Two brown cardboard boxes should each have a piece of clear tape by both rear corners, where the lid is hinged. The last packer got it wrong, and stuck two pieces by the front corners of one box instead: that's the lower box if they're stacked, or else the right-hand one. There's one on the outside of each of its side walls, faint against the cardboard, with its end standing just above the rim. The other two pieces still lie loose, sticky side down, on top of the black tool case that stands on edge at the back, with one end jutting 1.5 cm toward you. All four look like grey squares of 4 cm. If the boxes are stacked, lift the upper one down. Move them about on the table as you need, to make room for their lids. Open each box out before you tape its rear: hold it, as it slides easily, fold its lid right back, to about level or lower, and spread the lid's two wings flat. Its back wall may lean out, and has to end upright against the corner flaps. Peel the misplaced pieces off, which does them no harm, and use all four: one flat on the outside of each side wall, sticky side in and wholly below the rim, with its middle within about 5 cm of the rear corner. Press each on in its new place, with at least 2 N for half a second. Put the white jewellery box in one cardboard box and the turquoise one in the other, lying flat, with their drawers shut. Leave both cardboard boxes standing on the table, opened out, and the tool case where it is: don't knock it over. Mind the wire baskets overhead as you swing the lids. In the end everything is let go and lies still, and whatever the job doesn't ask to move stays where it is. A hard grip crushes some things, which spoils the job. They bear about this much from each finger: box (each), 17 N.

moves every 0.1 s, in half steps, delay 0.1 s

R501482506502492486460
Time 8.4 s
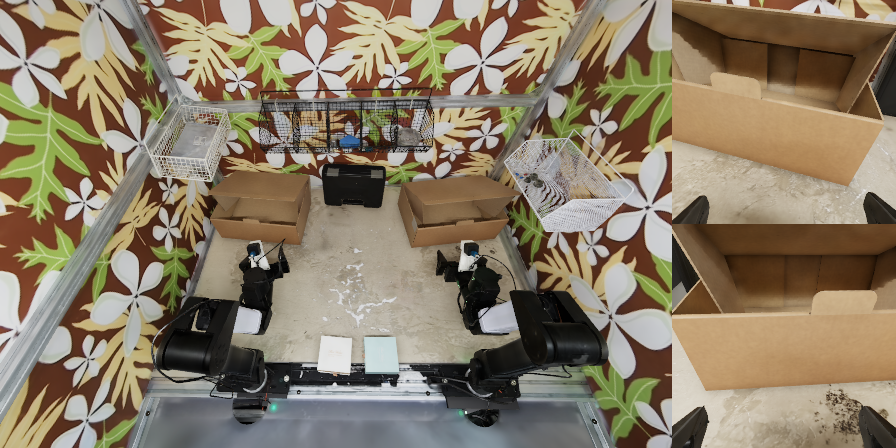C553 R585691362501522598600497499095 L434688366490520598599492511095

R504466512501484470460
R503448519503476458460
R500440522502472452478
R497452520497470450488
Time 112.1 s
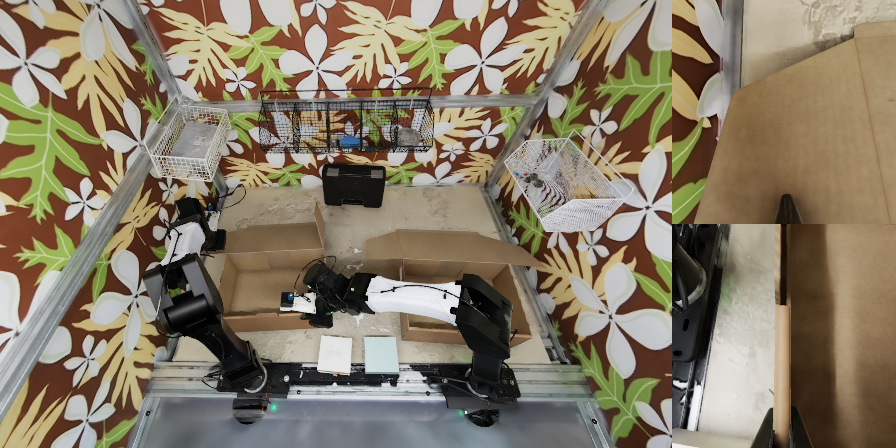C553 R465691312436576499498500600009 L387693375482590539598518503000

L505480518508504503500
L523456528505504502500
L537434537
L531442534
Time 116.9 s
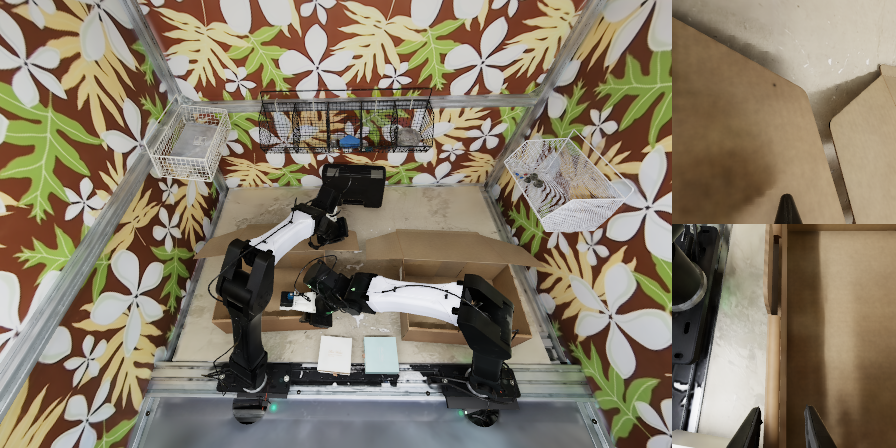C553 R465690312435576500498499600029 L497691379540588527591459499000

R504510500 L435430549531524534540
R513482498 L446448539531524538540
R520452499 L459466530531526538531
R521444498 L470488520524522533523
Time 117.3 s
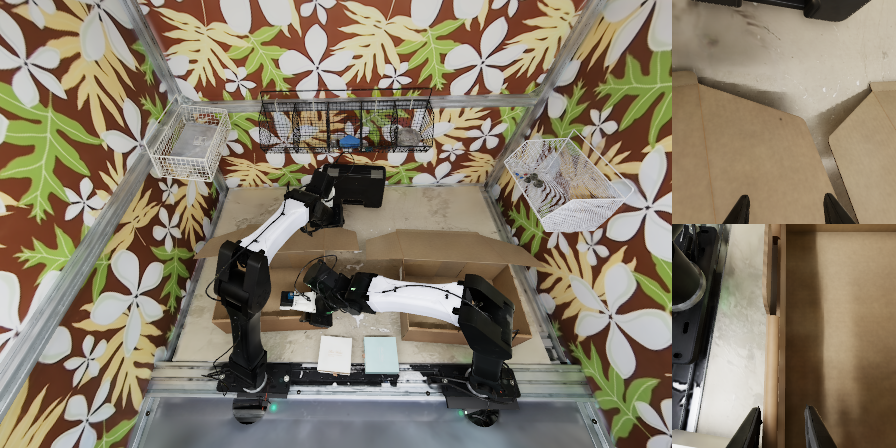C553 R466688312435576500498499600029 L491680387532587537594473482062

R523426497 L477488521524522533508
R531426495 L481480528528522533500
R534448496496500493500 L487478527526520529500
R554476482494500480540 L490478528526520529500
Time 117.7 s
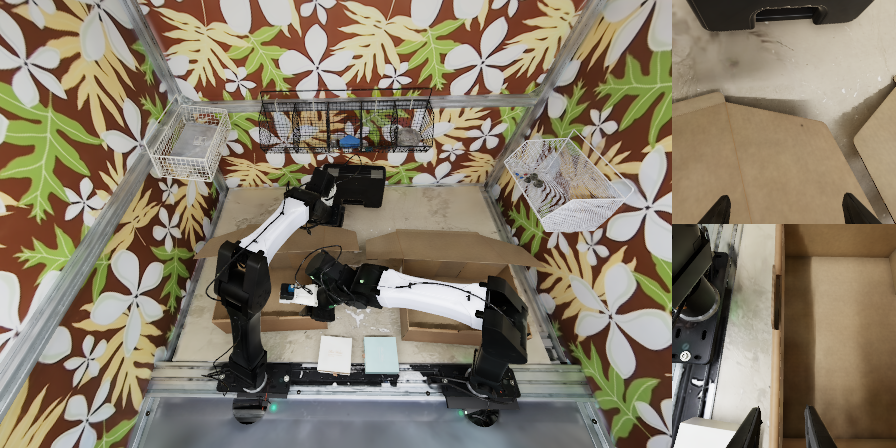C553 R467674312432574502498496600029 L489679389524587542595488470069

R575504466493502470540 L490478530528520528500
R585520459493502463540 L491478531527518527500
R594522454494504458526 L492476533530520527500
R599526447495502455516 L494474537532520527500
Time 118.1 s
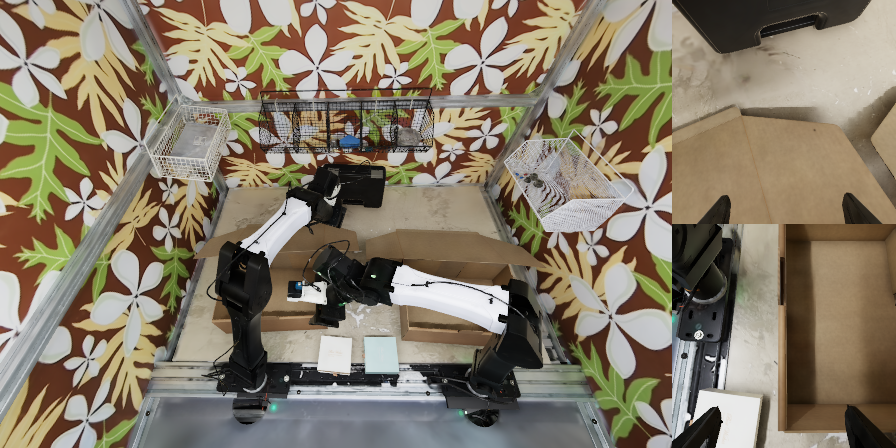C553 R477670309440580502500497600091 L488677390519586547592502461069

R598532446493502456500 L494472537532520527500
R602532448494504454500 L494470537532520527500
R607534450493506452500 L494470537532520528500
R602534450493508452500 L495470534532520527500
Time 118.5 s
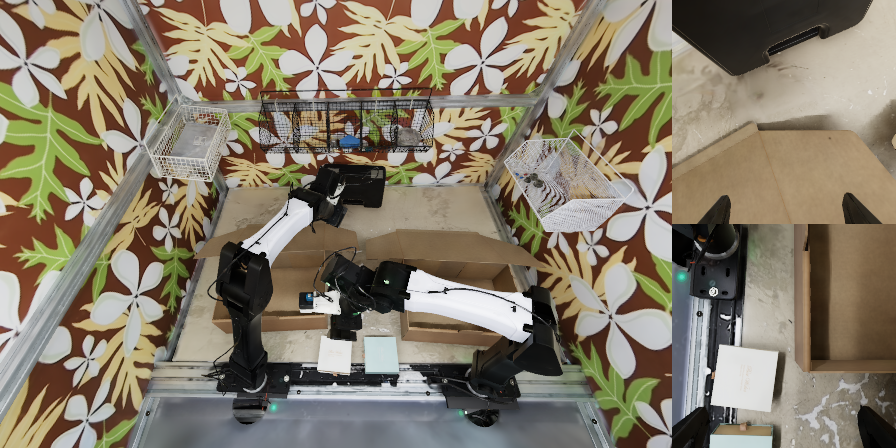C553 R488670303454589503499497600094 L487675394514582555586517452069

R607534450493508452500 L495470534532520527500
R610532448493508452500 L492472533532520528500
R610532451493508452500 L492474529532520527500
R610532451495508451500 L492472529532520528500
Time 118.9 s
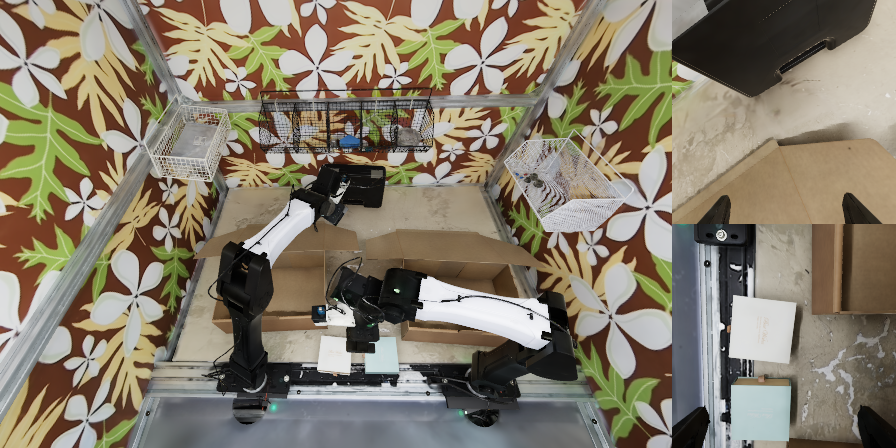C553 R499671297468595503500497600094 L487673397511578561579530447069

R612536452497510450500 L493462530535522529500
R600536458497508454500 L493454530534518523500
R580558468502508461500 L493450530535520525500
R562580477508508467500 L492448529538520526500
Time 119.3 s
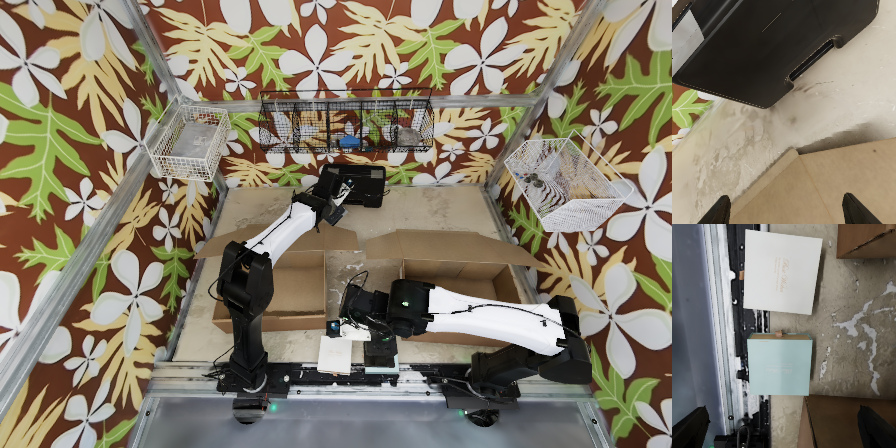C553 R512675290485599503502497600094 L487673401509573568567546442069

R547582483510508472500 L493448526534518523500
R529584490514508479500 L493448526536518522500
R513584498517508489500 L496446527535518520500
R509588500517506489500 L492450524533516521500
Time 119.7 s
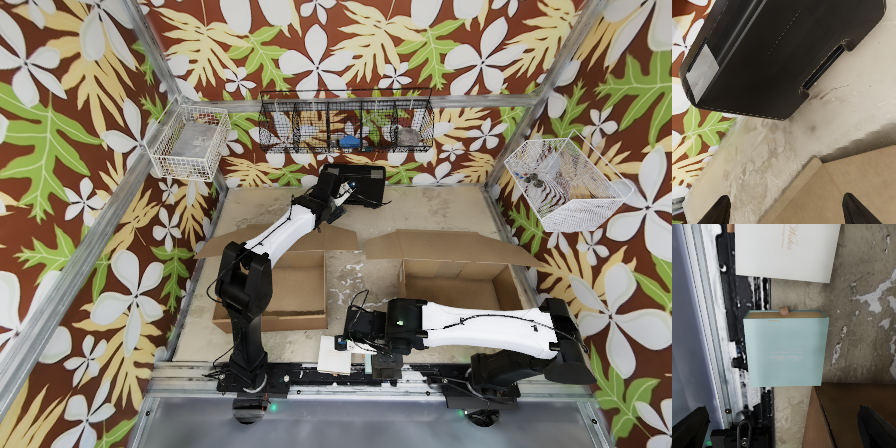C553 R517685287494600508502493600094 L487672403509567574556558441069

R507572501513506491500 L493450522529512517500
R504546503509506491500 L490446525532516519500
R505530502504506491500 L490444528539520523500
R513524500503504489500 L489442531542524530500
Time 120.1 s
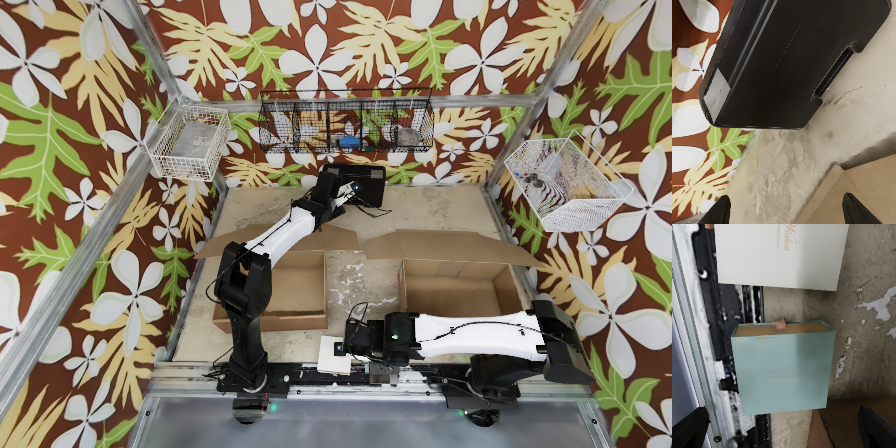C553 R515693288493599514504486599094 L488669406510560580542570442069

R519522497503502487500 L490436534546526533500
R521522496502502486500 L488432538547524530500
R522524495499502485500 L484432535545522526500
R522522495500502487500 L486434530540520522500
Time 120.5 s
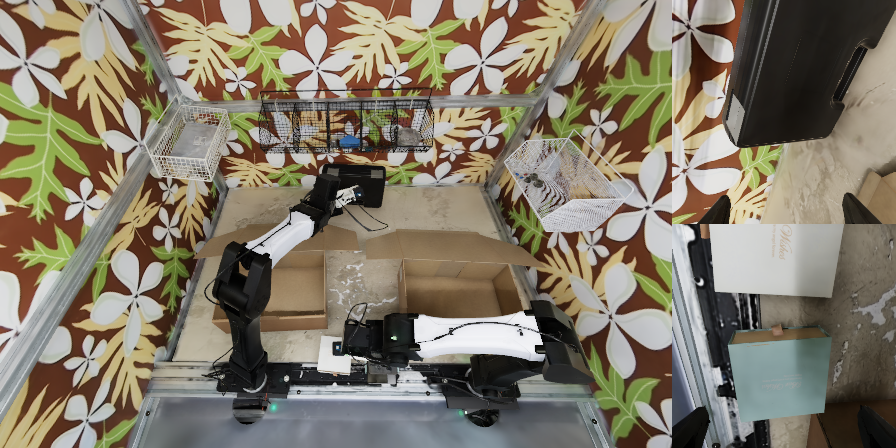C553 R515694288494599515504485599094 L488667409513550586522583449069

R519514497499502489500 L489436526537518519500
R513504498499500494500 L491436522534518518500
R506500499 L490440521533518517500
L489448517530516514500
